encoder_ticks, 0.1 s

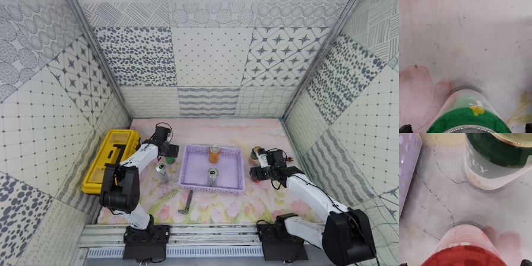R joints 9 65 36 -30 0 0, 273 -256 82, 47 9 -88, 18 -98 0, 86. L joints -11 94 63 -29 -2 0, 396 240 96, 47 -7 -88, -15 -99 0, 87. Camera -111 67 888, 63 -1 -78, -1 -100 0
2145,2792,2454,1704,2048,2044,86,1925,3119,2767,1719,2030,2043,87

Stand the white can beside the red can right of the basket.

2148,2719,2500,1542,2054,2052,87,1923,3074,2780,1634,2028,2041,87
